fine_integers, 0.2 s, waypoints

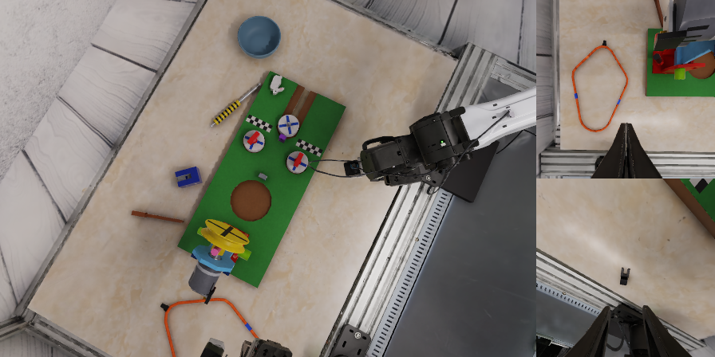R 124 -164 102, -7 3 -100, 58 -81 -6, 42. L 242 301 195, 41 0 -91, 2 -100 1, 0. Camera 318 72 845, 6 -12 -99, -89 -46 0
12429,-16449,10197,-29449,-9544,850,4219,24163,30057,19504,30633,287,6560,0

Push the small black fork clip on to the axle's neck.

10903,-16416,8469,-30355,-7597,-40,4108,24157,30011,19495,30681,214,6569,0
